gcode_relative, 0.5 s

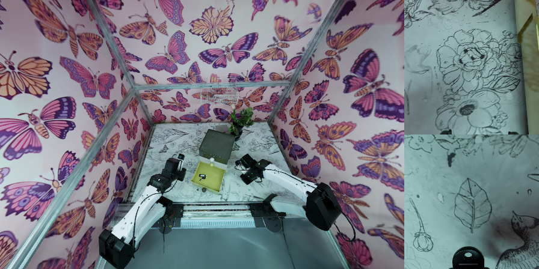R 168 -200 51, 9 6 -99, 54 -84 0, 20. L 213 215 122, 59 -24 -77, -37 -93 0, 38. Camera -113 69 877, 63 1 -77, -1 -100 -3

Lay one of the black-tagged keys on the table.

T1 G91 G1 X1.1 Y-0.9 Z-31.4 A-0.9 B2.3 C-2.4 S14.8
T2 G91 G1 X0.0 Y0.0 Z0.0 A0.0 B0.0 C0.0 S37.0
